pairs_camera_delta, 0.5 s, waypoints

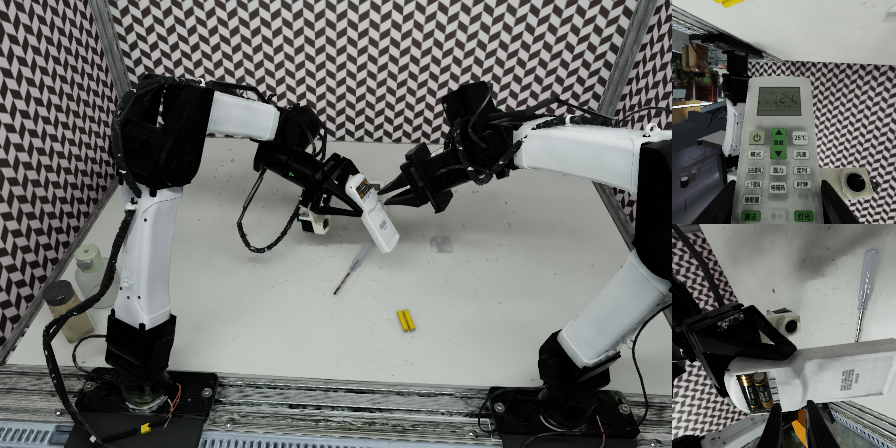R 85 -47 836, -75 31 58, 50 84 20, 13. L 45 -37 859, 86 48 -16, 42 -52 74, 53. Camera 707, 0 -75 -66

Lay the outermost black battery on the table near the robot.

R: position x=-7 y=-19 z=+2 rotation rx=+5.3 ry=-0.5 rz=+1.8 grip=-1 | L: position x=+0 y=+1 z=+1 rotation rx=-0.1 ry=-0.2 rz=+0.3 grip=-40
